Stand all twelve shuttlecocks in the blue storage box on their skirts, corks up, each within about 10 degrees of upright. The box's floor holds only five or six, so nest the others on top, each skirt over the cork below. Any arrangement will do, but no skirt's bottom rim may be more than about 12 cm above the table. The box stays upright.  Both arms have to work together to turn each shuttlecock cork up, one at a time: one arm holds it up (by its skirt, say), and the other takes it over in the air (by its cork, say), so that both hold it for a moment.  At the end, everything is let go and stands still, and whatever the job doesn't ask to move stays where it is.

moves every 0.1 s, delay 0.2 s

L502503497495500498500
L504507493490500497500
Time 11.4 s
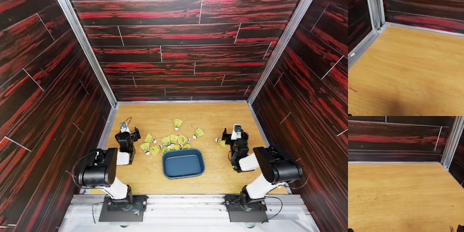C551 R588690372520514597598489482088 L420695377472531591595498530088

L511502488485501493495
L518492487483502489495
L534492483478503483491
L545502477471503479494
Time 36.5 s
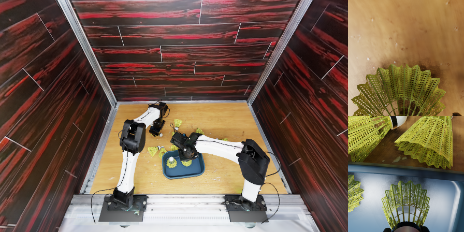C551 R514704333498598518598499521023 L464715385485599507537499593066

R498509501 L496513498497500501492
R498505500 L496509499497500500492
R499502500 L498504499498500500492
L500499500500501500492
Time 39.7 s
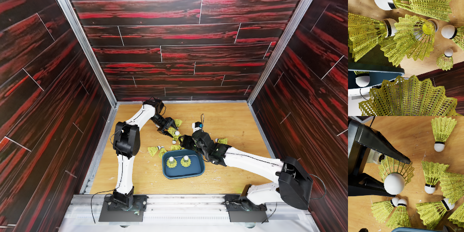C551 R509677349448554566580558515063 L497689365568569474551480583050

R500496499 L500503499
L500503500
L500503500
L500503500
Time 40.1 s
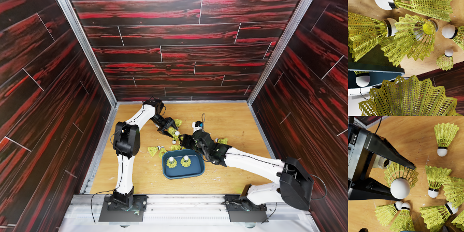C551 R508675349448552567579559516063 L497689364568568474551480583050

L500503500
L500503500
L500503500
L500503500
L500502500
L500502500
L500502500
L500502500
L499502500
L499502500
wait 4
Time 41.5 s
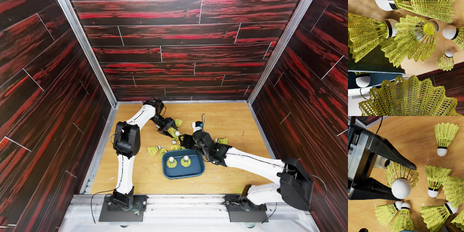C551 R509676349448553567579559515063 L497689364568568474552481583050

R491498509501498502500
R482496517503496504500
R472503529503496504500
R466509538502497504500
R473514534500499503495
R482515525499501502495
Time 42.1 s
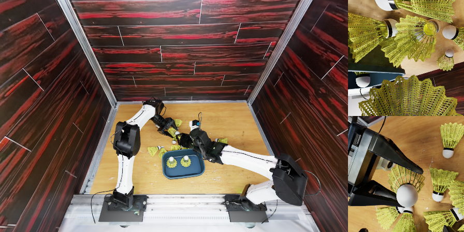C551 R503679355446553566579558518063 L497689364568568474552481583050

R490506514500500502490
R493500510501500503490
R495496509501500503490
R495496508501500503490
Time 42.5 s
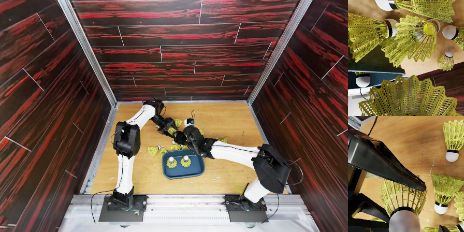C551 R499683359447555565580558516051 L497689364568568474552481583050

R496497508501500503490
R497499507501500503490
R497500506500500502490
R497500503500500502490
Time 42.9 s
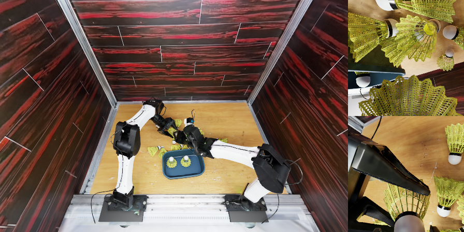C551 R499682360447553566579559517036 L497689364568568474552481584050

R497499501500500501490
R498498500500500501490
R499497500500500501490
R499497501500500501490
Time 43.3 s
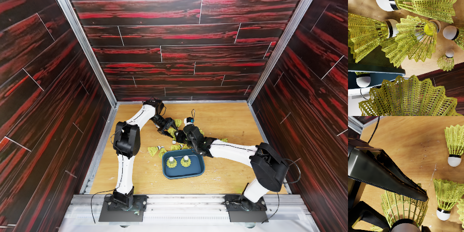C551 R499683361447554566579559516025 L497689364568569474552481584050

R499497500500500501495
R499497500501500501495
R499497501501500501495
R500497501501500501505
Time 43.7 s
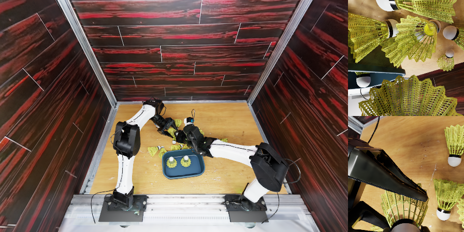C551 R499683361447554566579559516024 L497689364568569474552481584050

R500497501 L498499499500501501536
R499497500 L496499497499501501536
L489494498501503501521
R502503499 L484490500504505501500
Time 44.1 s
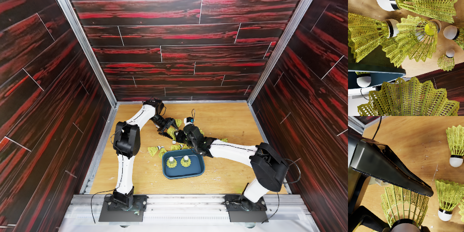C551 R498682362446552566578560517024 L496689364568569473552482583084

R511514484492498488500 L471486505516511500492
R519524468485495478500 L459485511527515499495
R528518448478491467500 L446489503539522501495
R533509430474487460500 L438489493547528502500
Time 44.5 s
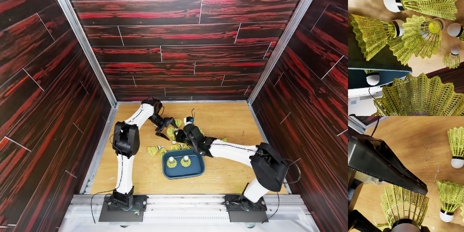C551 R499684361448557564581557515024 L490688365566571473558475577079

R532496421473483458500 L435488483551532504500
R536495417473481456500 L436489485553534506500
R537507416474479453500 L441495487550535509500
R537521416474478450500 L446500489547536512500
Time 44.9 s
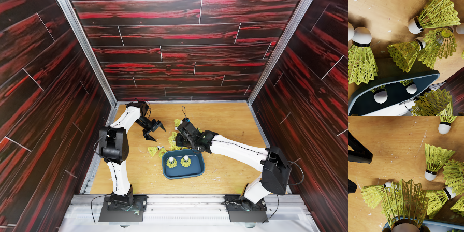C551 R500676344460580545591536519024 L470687358560579487574451547078

R524534428478480456500 L461505493544540513500
R514535442484483464500 L474508497541543514500
R515524463489489475500 L484509501539547515500
R518513478494494484500 L488510504538548516500
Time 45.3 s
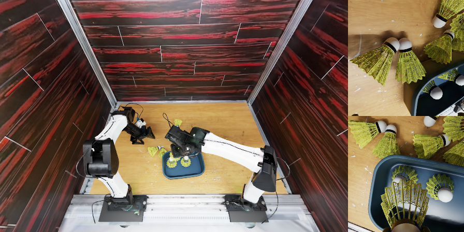C551 R499678324482596523593509535024 L456690351550586498586450499078

R521507488496497488500 L490510504536548516500
R519506491497498490500 L492509503535548516500
R517505492497498491500 L495506501527538511500
R516505492497498492500 L497504498520528508500
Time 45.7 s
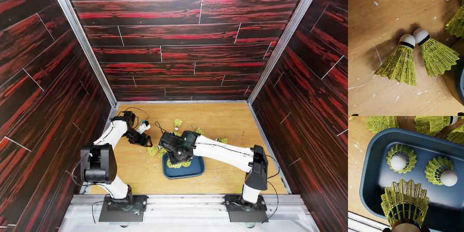C551 R499680321488597519592504538024 L453696348540592502579467449078

R514505494498499493500 L499499502514517504500
R510504495498499494500 L500496505511510502500
R507503496499499496500 L500493508510506501500
R504502498 L500492508508503501500
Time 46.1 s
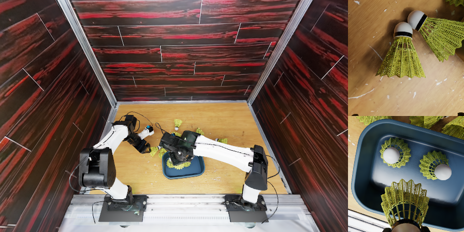C551 R502681319493598517592500539024 L452699345536593503567476430078

R501502499 L500492507507502501500
L501492507507501500500
L501493506506501500500
L501496504504501500500
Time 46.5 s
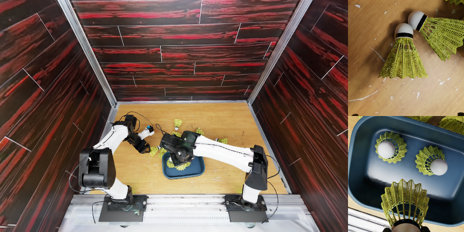C551 R503681318494599516592499540024 L452698346535593505566479428078

L501499502
hold
hold
hold
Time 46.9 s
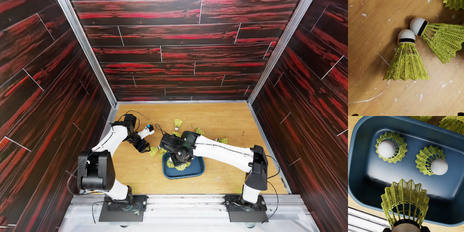C551 R503681318494599516592499540024 L453697347536593508565482426078

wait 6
R491509501501501502500 L503508507502499500500
R483517501502501504500 L506516514505498500500
R482534501502501505500 L512529516505498500500
R483545501502501505500 L515539517505498500500
R490548502501501504500 L516543514503498500500
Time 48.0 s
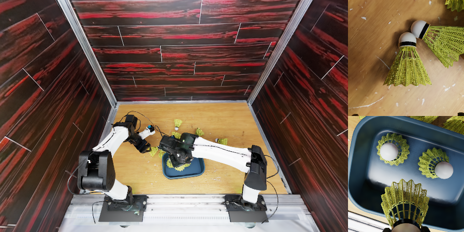C551 R501687318494598517591499541024 L454701348535593511564484425078

R492545503501501503500 L515541511502498499500
R498533502500501502500 L510530507500499499500
R502523500500501500500 L507521503499500499500
R501510501 L504511503499499499495
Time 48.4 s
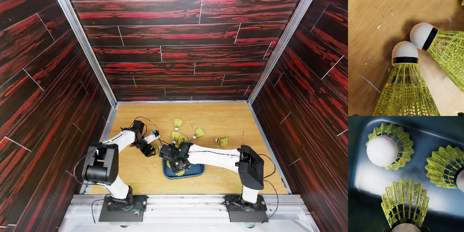C551 R502704317497599516591497541024 L459715348535593508563483425078

R499502502 L503506502500499499495
R498499502 L502504502499499499492
R499499502 L501503501499499500492
L501503501499499500492
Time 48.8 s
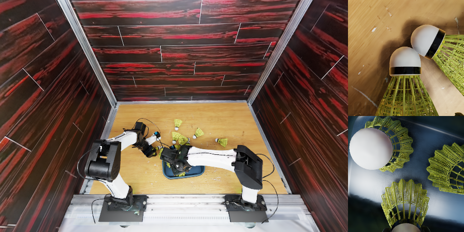C551 R503706317496599516591497541024 L460717349535593508563483424071

L501503501499499499492
L501502501499499499492
L500502501499499500492
L500502501499499500495
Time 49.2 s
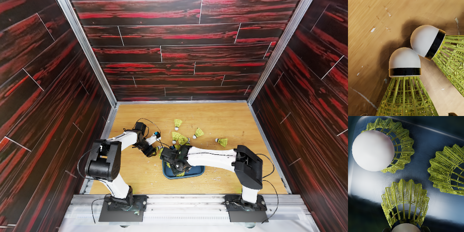C551 R502706317496599516591497541024 L460717348535593508563483424063

L500502501500499500495
R500499501500500500524 L499493496497499499506
R500499501500500500524 L498485491495498498500
R506491497498500497514 L495468497502493493500
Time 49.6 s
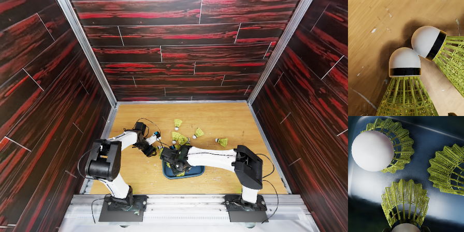C551 R502706317496599516591497540033 L460717349535593508564482425063

R513483494496500495500 L494450506511489488500
R513465491494499495500 L486433513525481482500
R510449490492497497500 L481427511533476478500
R504440498485498506516 L488434508536481476500
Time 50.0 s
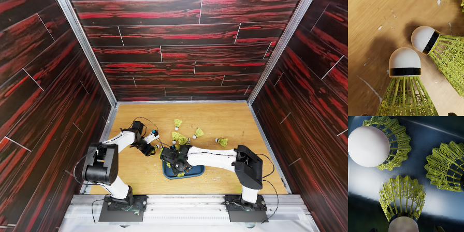C551 R504704316500599515591494540047 L457707350541589518570482431063

R503438506478500512516 L497438512537487477500
R505439526473503523509 L525451520535501479500
R503439538470504531500 L546460526533511481500
R500445553476501541500 L567466530531520482500
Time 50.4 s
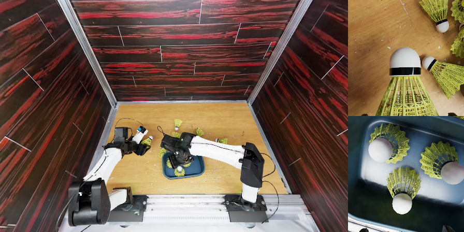C551 R504687323490599501593509535063 L454692350551568553579488440063

R494449561482499549500 L579466531531525482500
R496468564489495552500 L581470529528525481500
R498479568494494554500 L580472526526525481500
R505492560498496544500 L567484522519520485500
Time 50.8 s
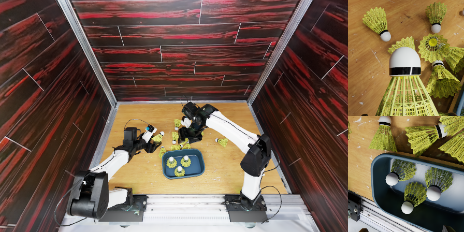C551 R510674347452587488585549517063 L477692357572549549561488422063

R511502550498499533500 L556490521514516489500
R504500527499497522500 L534482518513509492500
R493494507501495516500 L518476513512505494500
R487487497502494512500 L507473509511502495500
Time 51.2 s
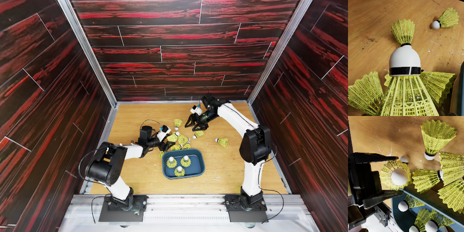C551 R519678368428569490568573509063 L495698360584540536545486412063

R487486495502494510500 L504475508510501496500
R489487495502495509500 L504477507509501496500
R490487495502495508500 L503478506508501496500
R491489496502496507500 L503481505507501497500
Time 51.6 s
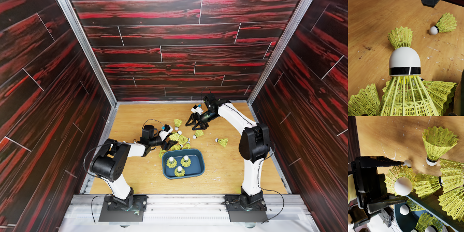C551 R517678368425565489564576510063 L496696361585537537544488411063

R494491496501497505500 L502485503505501498500
R496494498501498503500 L501489502504500499500
R499496499 L500493500
R500497500 L500498500
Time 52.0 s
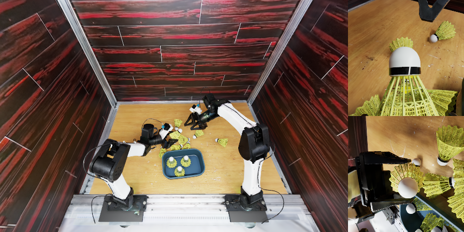C551 R515676367422561487559579513063 L497692363587532538543492410063

R501498501
R501498501 L500503499
R501498501 L500503499
R501498501 L499503499
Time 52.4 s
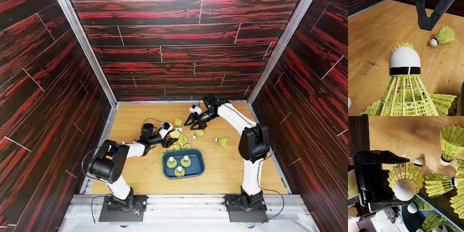C551 R515675367421560486559580514063 L497691363587531539543493410063

L499503499
L499503499
L499503499
L499503500
L499503500
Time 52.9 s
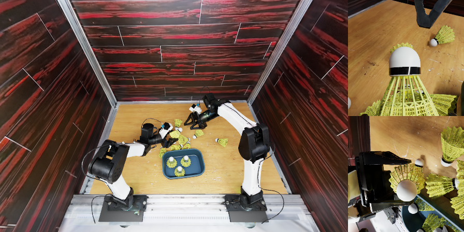C551 R515675367421560487559580514063 L497691363587531539543493410063

L499503500
L499503500
L499503500
L499503499
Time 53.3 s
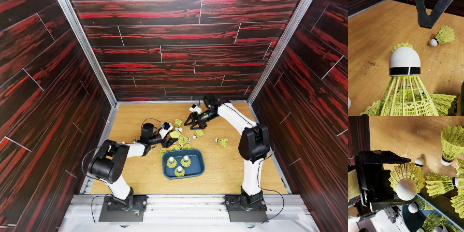C551 R515675367421560486559580514063 L497691363587531539543493410063

L500503499
R492506506501501498500 L500502499
R484511511501501497500 L500502499
R472521512501501497500 L500502499
R463534510499500497500 L500502499
R468536502497499497495 L500502499
R477529498497499498495
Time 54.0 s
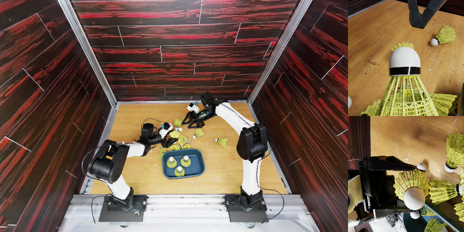C551 R509676368422561487559579516063 L497691363586532539543493410063

R489518500498500499490
R495513502499501499490
R498514502498502499490
R498514501498501498490
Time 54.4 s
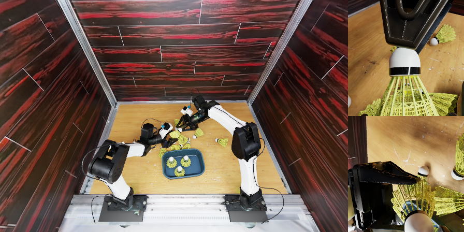C551 R503680367423562484559579517051 L497691363586532539543493410063

R498513501498501499490
R498512500498501500490
R497510499498500500490
R496507499498500501490
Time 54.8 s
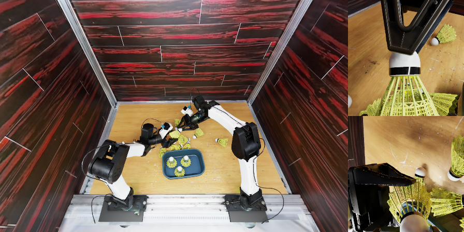C551 R504682368424563486561577516037 L497691363586532539544493410063

R497504499498499501490
R498501498499499501490
R498499498499499501490
R498498498500499501490
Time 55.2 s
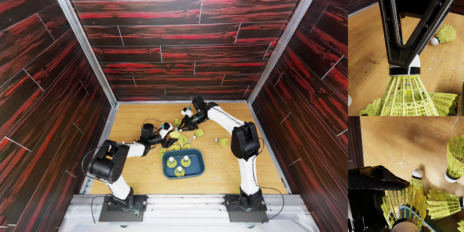C551 R503684368424563485561578514024 L497692363586532539544493410063

R498499498500499501490
R499499499501499500495
R499499499501499500495
R499499499500499500495
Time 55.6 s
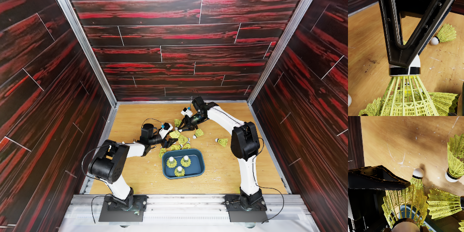C551 R503684368424563485561578514023 L497692363586532539544493410063

R499499499500499500505
R499499499 L499501497499502500524
R499499499 L498502494499503500524
R510498499501499497500 L490505493495501502514
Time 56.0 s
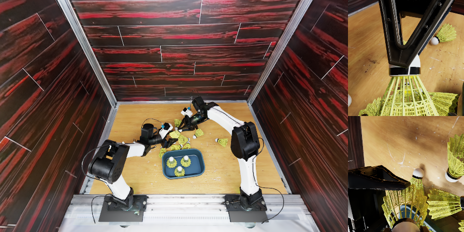C551 R503684368423562484561578514023 L497691363586532539543493410072

R524496503501500494500 L482507493491497503500
R540493498506501488500 L474511496479490508495
R552491492510502483500 L468512500470483511495
R563490472515502476500 L474505516462476517495
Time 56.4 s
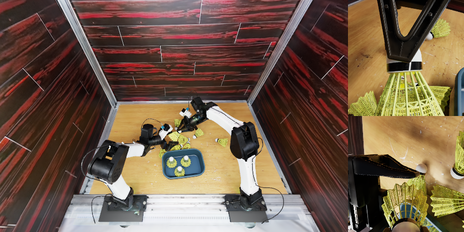C551 R504684366425563481561577518023 L495694360586537535543486411084

R569485454520500472500 L479500531458470522500
R570484445523497469500 L487496542462470524500
R567488443523495468500 L491504540464471525500
R551499448524489467500 L491522530466474525500
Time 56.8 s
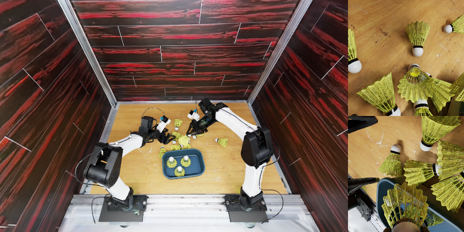C551 R521680353440579491574560529023 L492687372572558538563470428079

R540507452524484466500 L490529524470477524500
R520511460527478468500 L486531519474478524500
R508512466529474470500 L485529518476480524500
R502511466525475477500 L486527517478481524500
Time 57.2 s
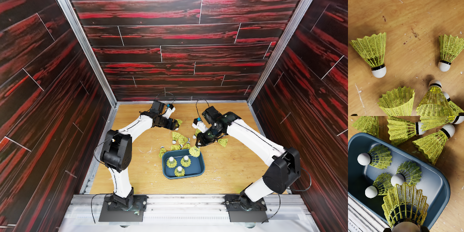C551 R527678334463593501577530557023 L495691384551580531581468450079

R499509466519479483500 L486525516480482525500
R506504483514490489500 L494518522487486519500
R510500500511498494500 L501511529494490513500
R514498511509504496500 L497507518497493509500
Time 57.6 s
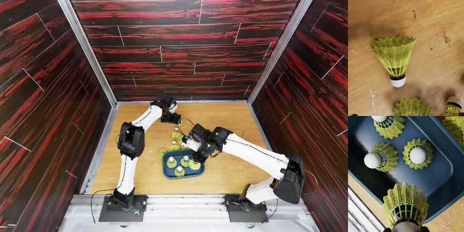C551 R522682318477597506557508582023 L497697395532592524591477466079

R514497512507505497500 L491505506497495507500
R513497511506505497500 L487505494495496507500
R513497511506505498500 L489502496497496506500
R511498509505504498500 L490502499498496505500
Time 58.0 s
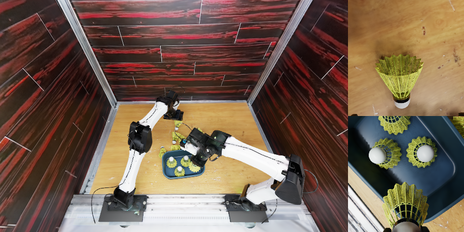C551 R523682318479597509556505583023 L499699400528593524593480469079

R508499506504503499500 L491504499498497505500
R503500503 L493503500499497504500
L495503501500498502500
L497501500
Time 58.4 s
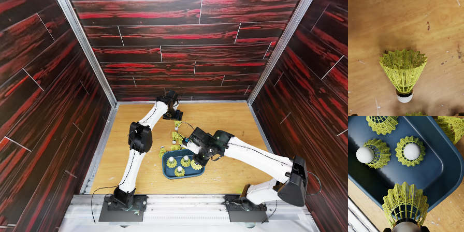C551 R526681320481597514558500581023 L497699399525594523594482471079

hold
hold
hold
hold
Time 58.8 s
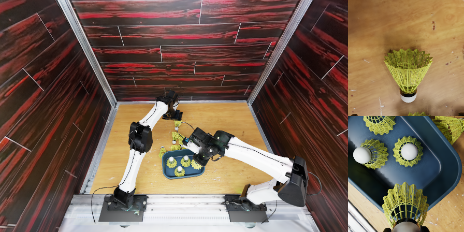C551 R526681321481597515558499581023 L496699399523595523595484472079

L500497501
L501496502
L501495502
L501494502
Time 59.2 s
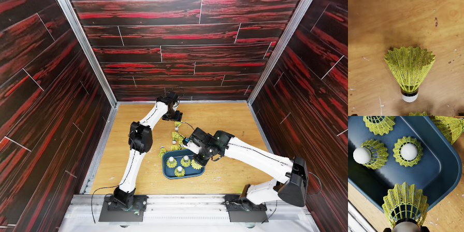C551 R526681321481597515559499581023 L496701399523595522595484472079

L501495501
L501495501
L500495500
L499495500
